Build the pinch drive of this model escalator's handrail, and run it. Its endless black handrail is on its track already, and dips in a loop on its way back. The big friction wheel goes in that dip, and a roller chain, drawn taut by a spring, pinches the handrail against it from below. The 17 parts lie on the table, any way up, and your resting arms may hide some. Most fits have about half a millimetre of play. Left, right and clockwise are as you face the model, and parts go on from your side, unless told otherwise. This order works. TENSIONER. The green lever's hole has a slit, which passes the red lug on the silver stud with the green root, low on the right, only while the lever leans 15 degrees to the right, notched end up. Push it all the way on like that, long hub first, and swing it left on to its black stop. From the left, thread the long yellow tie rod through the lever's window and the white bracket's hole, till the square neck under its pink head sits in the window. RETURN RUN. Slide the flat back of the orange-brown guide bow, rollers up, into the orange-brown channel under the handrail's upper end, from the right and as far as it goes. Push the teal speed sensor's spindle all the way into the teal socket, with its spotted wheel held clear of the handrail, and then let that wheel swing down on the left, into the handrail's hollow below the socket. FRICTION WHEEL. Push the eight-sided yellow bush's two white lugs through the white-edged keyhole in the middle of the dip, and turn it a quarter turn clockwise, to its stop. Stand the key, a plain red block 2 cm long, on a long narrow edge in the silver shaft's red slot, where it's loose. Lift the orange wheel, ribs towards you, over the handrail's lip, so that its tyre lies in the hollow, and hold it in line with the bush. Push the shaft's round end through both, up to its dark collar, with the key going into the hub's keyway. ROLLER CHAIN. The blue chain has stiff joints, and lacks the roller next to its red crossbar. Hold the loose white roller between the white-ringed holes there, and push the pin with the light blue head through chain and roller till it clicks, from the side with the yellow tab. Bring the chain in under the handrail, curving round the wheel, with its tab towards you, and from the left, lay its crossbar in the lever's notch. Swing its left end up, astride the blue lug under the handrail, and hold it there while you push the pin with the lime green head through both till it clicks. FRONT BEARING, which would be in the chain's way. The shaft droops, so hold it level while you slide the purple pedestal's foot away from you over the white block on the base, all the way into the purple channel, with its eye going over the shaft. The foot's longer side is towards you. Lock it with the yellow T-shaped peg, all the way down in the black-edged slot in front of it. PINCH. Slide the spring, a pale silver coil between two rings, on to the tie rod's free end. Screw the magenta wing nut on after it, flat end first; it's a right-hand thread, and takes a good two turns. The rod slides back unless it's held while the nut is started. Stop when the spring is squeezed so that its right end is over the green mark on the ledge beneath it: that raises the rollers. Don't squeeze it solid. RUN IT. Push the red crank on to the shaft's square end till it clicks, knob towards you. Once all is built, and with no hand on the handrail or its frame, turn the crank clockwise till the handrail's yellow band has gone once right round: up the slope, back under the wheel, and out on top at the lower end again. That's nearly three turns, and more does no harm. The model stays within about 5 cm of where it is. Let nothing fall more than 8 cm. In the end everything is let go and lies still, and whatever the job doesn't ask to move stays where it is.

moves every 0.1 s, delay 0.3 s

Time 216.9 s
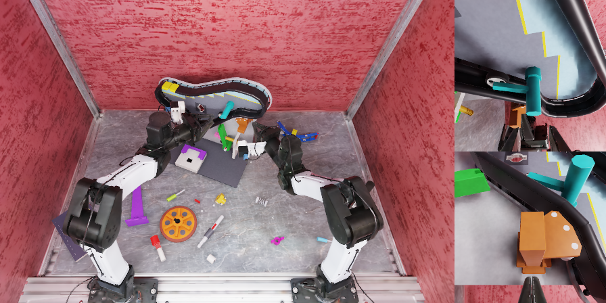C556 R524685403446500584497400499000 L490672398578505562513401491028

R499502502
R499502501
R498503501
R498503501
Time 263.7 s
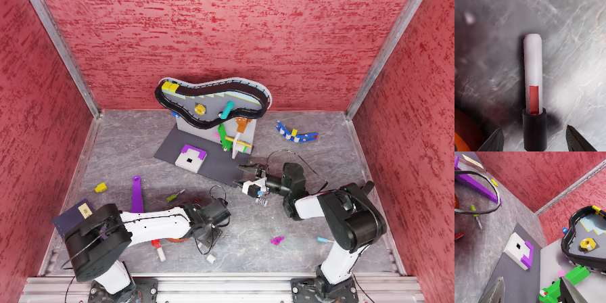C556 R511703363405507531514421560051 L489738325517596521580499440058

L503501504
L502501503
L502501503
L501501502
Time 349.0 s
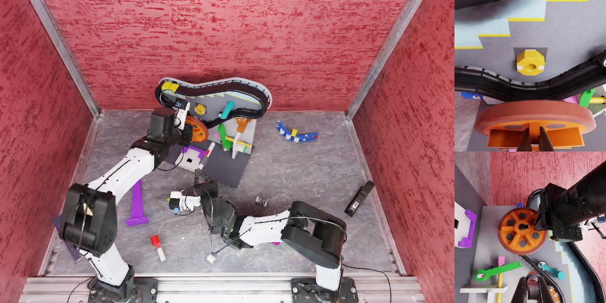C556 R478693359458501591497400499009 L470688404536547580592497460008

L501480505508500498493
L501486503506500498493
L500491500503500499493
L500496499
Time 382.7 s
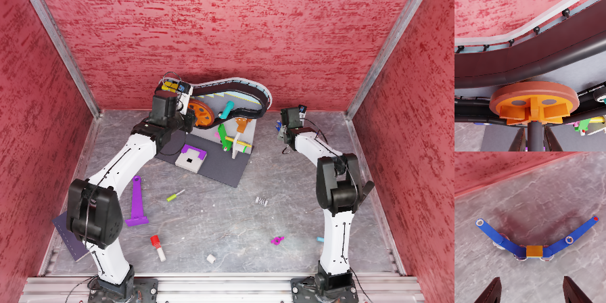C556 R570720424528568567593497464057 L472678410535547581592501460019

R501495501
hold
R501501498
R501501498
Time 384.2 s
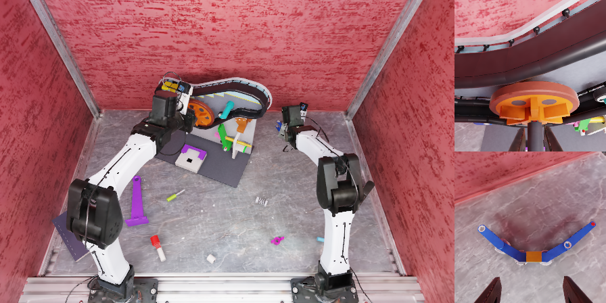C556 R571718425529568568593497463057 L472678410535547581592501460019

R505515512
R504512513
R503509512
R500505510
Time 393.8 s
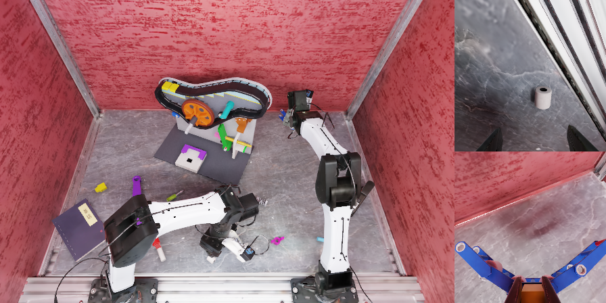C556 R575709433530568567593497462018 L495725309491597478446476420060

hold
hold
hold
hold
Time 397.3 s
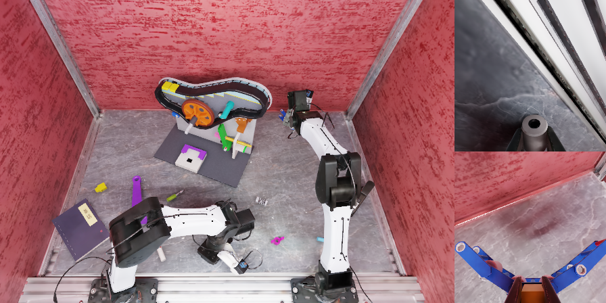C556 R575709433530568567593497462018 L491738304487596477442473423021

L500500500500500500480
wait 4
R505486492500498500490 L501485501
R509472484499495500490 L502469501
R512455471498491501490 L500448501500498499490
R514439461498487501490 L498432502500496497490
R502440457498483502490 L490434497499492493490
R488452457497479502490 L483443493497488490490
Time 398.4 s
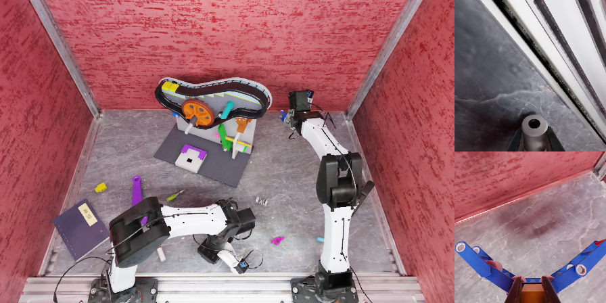C556 R576708431529569567593496464018 L491735304486596476442472423021

R480476463495479501490 L481461490495487491490
R471495464492477501490 L483470489493485490490
R464502463492475501490 L486475488493484489490
R465501467493478502490 L490478489493486489490
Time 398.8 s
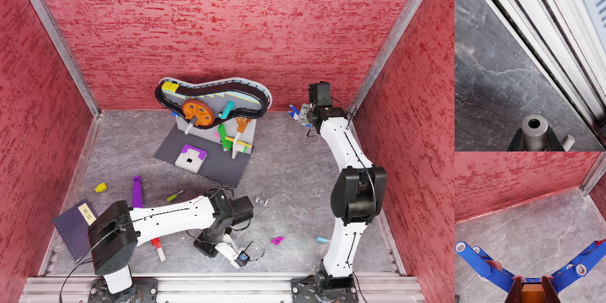C556 R580689422522567571596497473018 L492719304494597478442479421021

R462494466496476502490 L495477492494485486490
R462491465498475502490 L499479494494484483490
R468493468499479502490 L501483495494486485490
R466495467499478503490 L506483498495486483490
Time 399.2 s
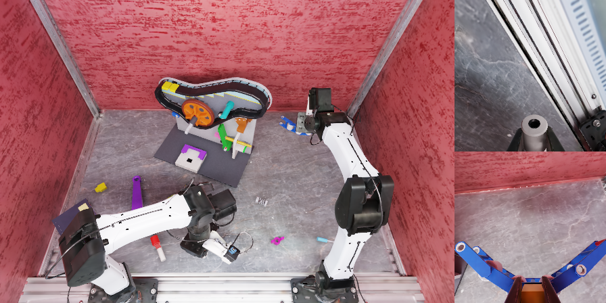C556 R572689412506573568600496495018 L485711302508596474452481415021

R464497466499477503490 L511483501495486482490
R468499469499479503490 L511486503495487483490
R465497468500478503490 L514484506496487481490
R464498466501476504490 L517484508496487480490
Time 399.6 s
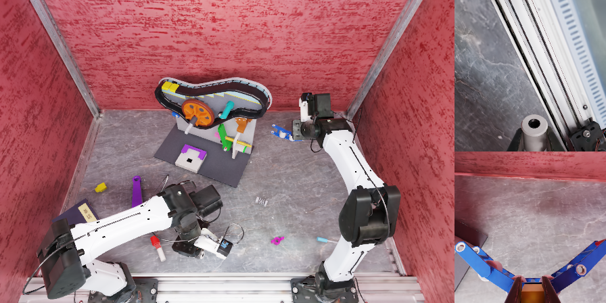C556 R565688404495574567599496511018 L483708300520594472460482410021

R468498468501479504490 L516484508496489482490
R466498467502478504490 L518482511497489480490
R465498466502476505490 L519481513497488478490
R468499468502478504490 L517482512497490480490
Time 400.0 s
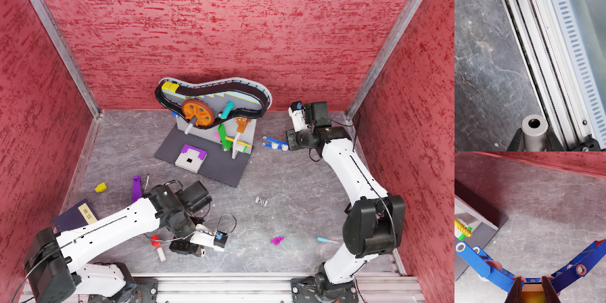C556 R556690394481576562595498532018 L484706301537589472470483406021

R467500466502477505490 L518479515498490478490
R466501463503476505490 L520477519498490476490
R469501466503479505490 L517479517499491478490
R468501464503477506490 L518476520500492477490
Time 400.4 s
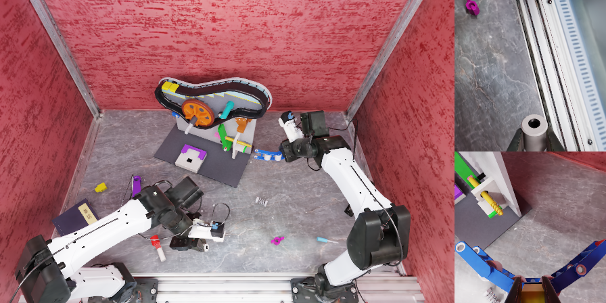C556 R549691385468575558588500548018 L487705304552582475478484404021

R467502464504476507490 L518473523501492475490
R471503467503479507490 L516474522501493477490
R469504464503478507490 L516474526502493476490
R468505463504476508490 L516472530503494474490
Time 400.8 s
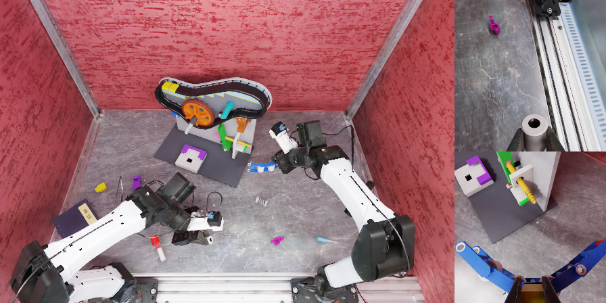C556 R542694376457574552577501564018 L489703309566572479486485402021

R471504466504478507490 L514474528503495477490
R470506464504478508490 L514475532504496476490
R469507464505477509490 L515478536505497476490
R472507466504479508490 L512483534504497479490
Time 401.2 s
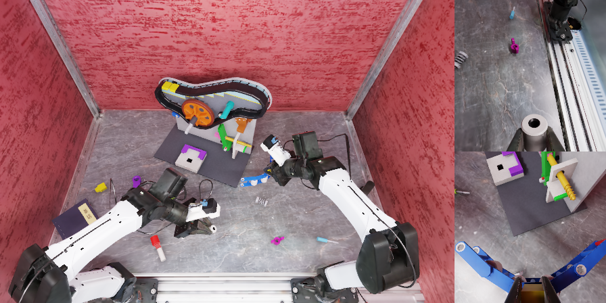C556 R536697368447572545566502575018 L491701316577562484492485401021

R471510467504478509490 L511485534506498480490
R469513469505478509490 L511485535507499480490
R471514470505480509490 L509487533507500481490
R471514472505481509490 L508493536508500482490
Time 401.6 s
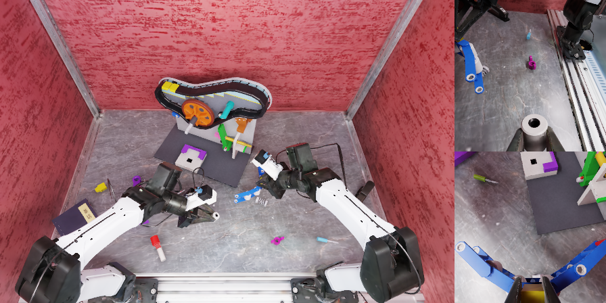C556 R528702358436569535550502587018 L494701326588547491497487401021

R472513475505482510490 L507497537509501482490
R478508481504485509490 L506494530509501485490
R481509481502487508490 L504499529509501486490
R483508482501488507490 L504501529510502486490
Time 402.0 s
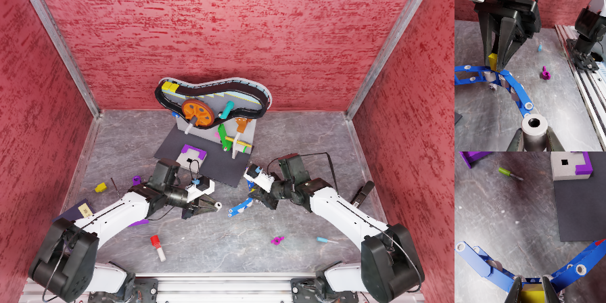C556 R521709350429565526535501594018 L495704336593536494498488401021

R485508481500489506490 L502502526509502487490
R487508481499489505490 L500509525509501488490
R489508481499490505490 L499509524510502487490
R491506482499491505490 L499504521510502489490
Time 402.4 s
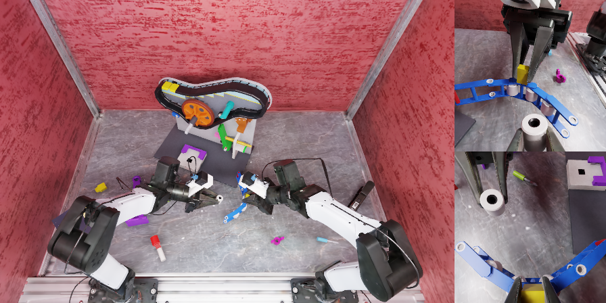C556 R518712348424561523527498596018 L496709343596529496498491400021

R492507482498492505490 L499507518510502489490
R492506483498492504490 L500503515511502489490
R492505483498492504490 L500504512510502490490
R494504484498493504490 L506500508508502492490
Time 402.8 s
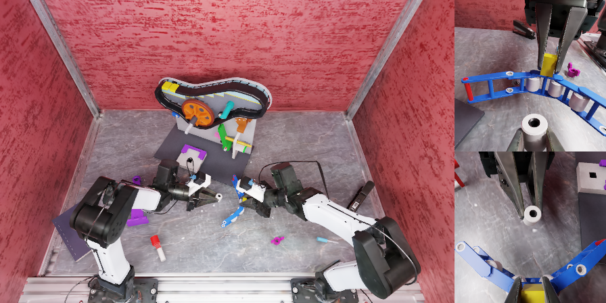C556 R515714345422559519522497598018 L495720350597523497499492400021

R495503485497494504490 L511491506509502493490
R496503486497495503490 L514489505508503494490
R496502486497495503490 L512489504507502495490
R497502486497495503490 L513489504506502496490
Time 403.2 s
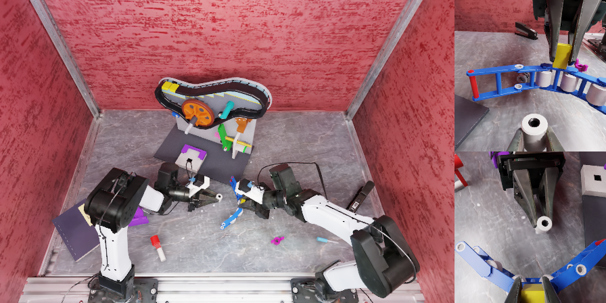C556 R514715344421558518519496598018 L496725352598518497498495400021

R497502488497495502490 L512488506506500496490
R498500492498497502490 L512489507505500497490
R498499496 L510490508505500497490
R500500498 L510490509505499497490
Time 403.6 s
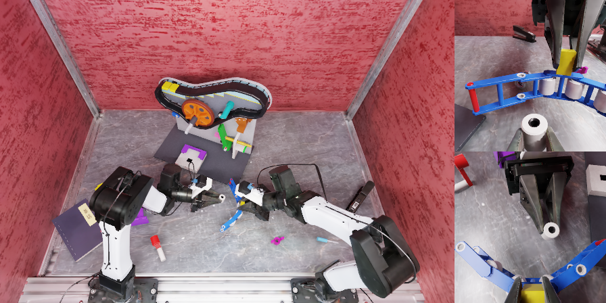C556 R514716342420558515517498598018 L499726352599516496496496400021

L511490508505499497490
L510490507505499497490
L508490508505500497490
L505489509505499496490
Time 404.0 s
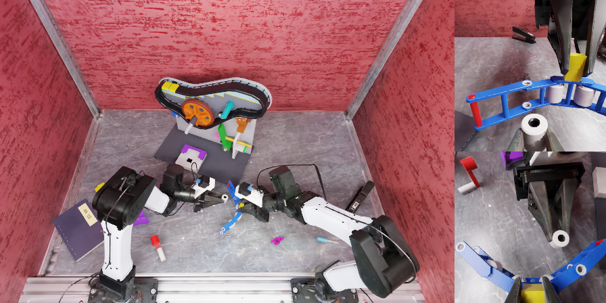C556 R513716341418556513515499599018 L501726352599516496496497400021

L504489509505500497490
L503489507505500497490
L503489507505500497490
L503491506504500497490
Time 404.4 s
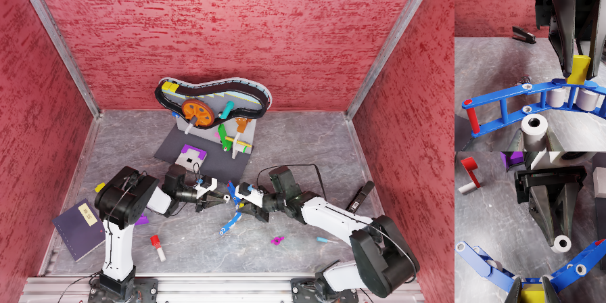C556 R513716341418556512515500599018 L502726352599516496496497400021

L502493504503500498490
L501496502
hold
hold
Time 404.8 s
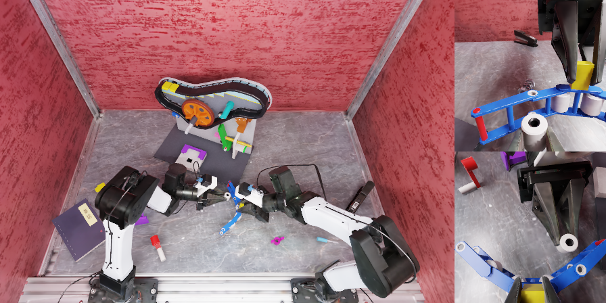C556 R513716341418556512515500599018 L503724353599515496496500400021

hold
L501501499
L503503499499501500490
L504503499
L504504498499502500490
L504503498
L503502498
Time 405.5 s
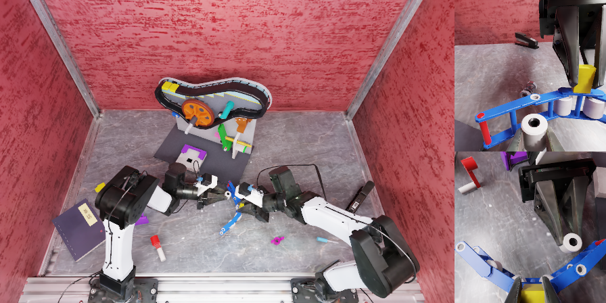C556 R513716341418556512515500599018 L503723354599514497496501400021

L503501498
L503501498
L503501498
L502501499
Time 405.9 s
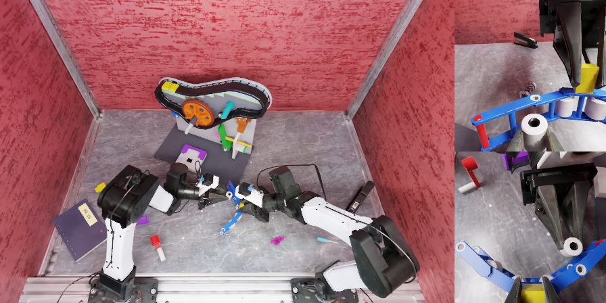C556 R513716341418556512515500599018 L504724354599514496496501400021

L502502499
L502502500
L502502499
L502501499
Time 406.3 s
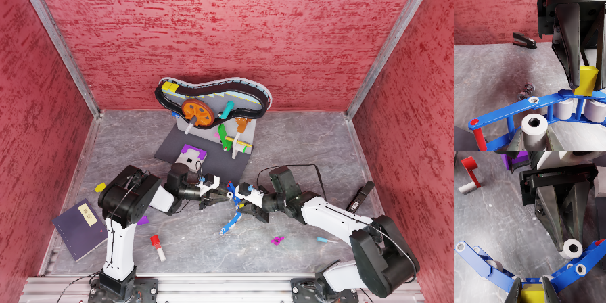C556 R513716341418556512515500599018 L505724353599513495495501400021

hold
L501501501
L501501501
hold
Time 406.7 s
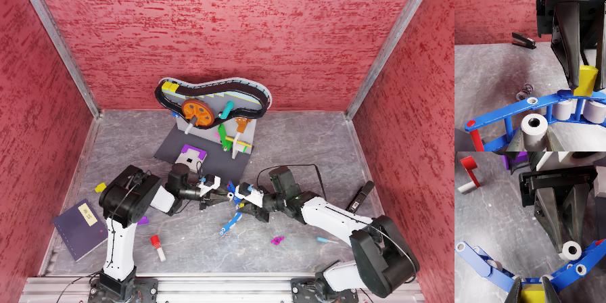C556 R513716341419557512515500599018 L506724353599513494494500400021

L501501501
L502500500
hold
L502500500
hold
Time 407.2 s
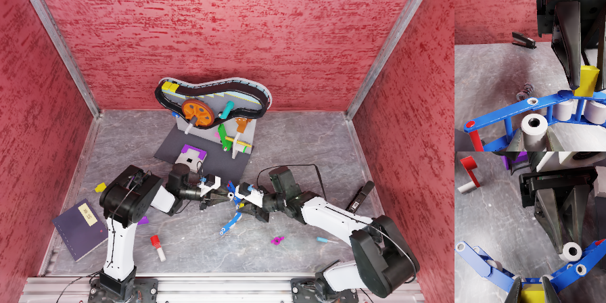C556 R513716341419557513515500599018 L506724353599513495495500400021

hold
L501500500
hold
L502500500
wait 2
L501500500
L501501500
